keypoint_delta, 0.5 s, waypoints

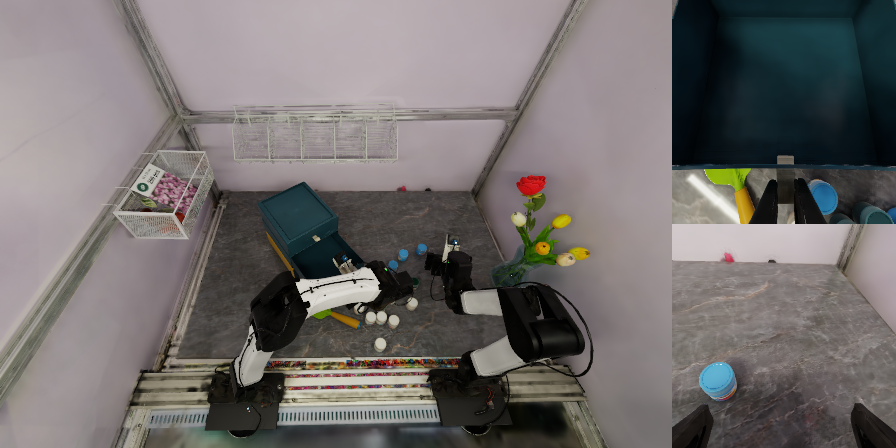R 383 805 512, 20 42 89, 98 -10 -17, 89. L 34 760 378, -39 73 57, 81 -2 58, 13. Camera 891, 1 78 62, 100 -1 0

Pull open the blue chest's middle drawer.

L511503490495506490503505495
